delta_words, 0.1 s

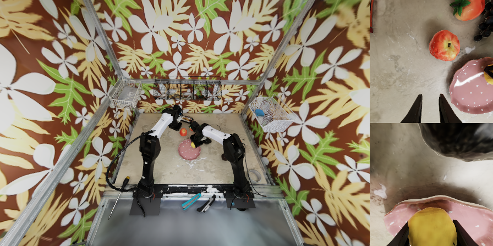R 84 846 456, -20 98 0, 50 10 -86, 54. L -68 741 541, 9 98 18, 90 0 -44, 20. Camera 885, 0 77 63, 100 0 0

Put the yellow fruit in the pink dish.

R up 1 near 1 tipaway 0 close 35 L open 4
